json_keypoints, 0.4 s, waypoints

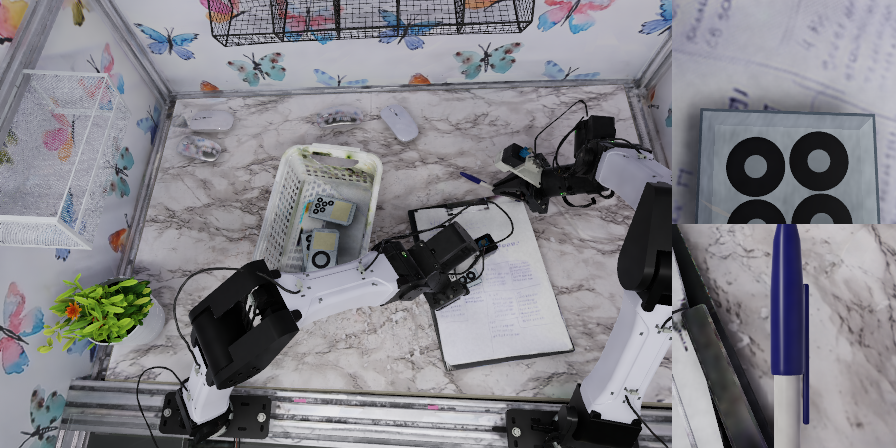R 446 -229 47, 21 76 -62, 97 -26 0, 7. L 256 -121 44, 23 -44 -87, -89 -45 -1, 57. Camera 0 -5 854, 41 12 -90, 5 -99 -11
{"right": {"points": [421.1, -320.0, 121.4, 432.5, -225.8, 46.7, 459.1, -232.9, 46.8]}, "left": {"points": [228.8, -69.0, 148.6, 221.6, -138.7, 43.9, 290.3, -104.1, 44.4]}}

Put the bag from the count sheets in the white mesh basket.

{"right": {"points": [493.7, -271.7, 140.1, 487.8, -214.0, 34.6, 507.7, -215.3, 34.6]}, "left": {"points": [217.4, 18.4, 281.3, 251.9, -57.2, 188.8, 298.4, -11.2, 191.7]}}
